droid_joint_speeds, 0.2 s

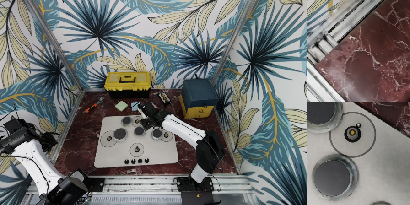R joints 43 94 76 -39 4 4, 315 -29 152, 42 30 -86, 61 -79 2, 51. L joints 49 57 70 -80 1 1, 135 447 228, 26 27 -93, 73 -69 0, 52. Camera -113 -64 888, 62 -1 -78, -1 -100 1

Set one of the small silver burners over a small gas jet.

[0.16, 0.46, 0.48, -0.23, -0.12, -0.12, 0.45, 0.00, 0.00, 0.00, 0.00, 0.00, 0.00, 0.44]
